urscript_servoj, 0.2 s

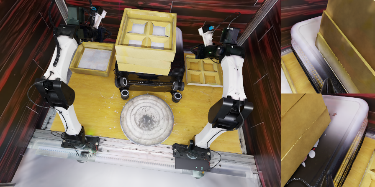R joints -8 102 105 -51 -41 -15, 459 -251 311, 58 59 -56, 52 -80 -30, 0. L joints -3 110 120 -49 37 7, 496 180 343, 59 -62 -52, -57 -77 27, 0. Camera -132 -25 914, 46 3 -89, 8 -100 1
servoj([-0.1376, 1.7819, 1.8370, -0.8952, -0.7168, -0.2640]) # right
rq_move(255) # right
servoj([-0.0552, 1.9121, 2.0870, -0.8558, 0.6409, 0.1225]) # left
rq_move(255) # left

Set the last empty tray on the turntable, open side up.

servoj([-0.1720, 1.7834, 1.7899, -0.8313, -0.6375, -0.2825]) # right
rq_move(146) # right
servoj([-0.0476, 1.9568, 2.0462, -0.8043, 0.5278, 0.1052]) # left
rq_move(146) # left
